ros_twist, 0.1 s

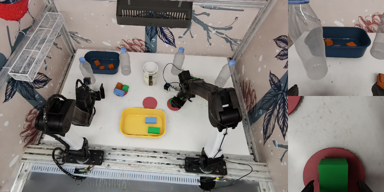R 351 -166 28, 14 23 -96, 86 -52 0, 55. L 372 315 116, 97 9 -22, 9 -100 -2, 91. Camera -192 -7 946, 53 3 -85, 7 -100 1

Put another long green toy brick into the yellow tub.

right_twist: {linear: {x: 0.001, y: 0.000, z: -0.007}, angular: {x: 0.00, y: 0.03, z: 0.00}}
right_gripper: {position: 0.056}
left_twist: {linear: {x: 0.000, y: 0.000, z: 0.000}, angular: {x: 0.00, y: 0.00, z: 0.00}}
left_gripper: {position: 0.091}
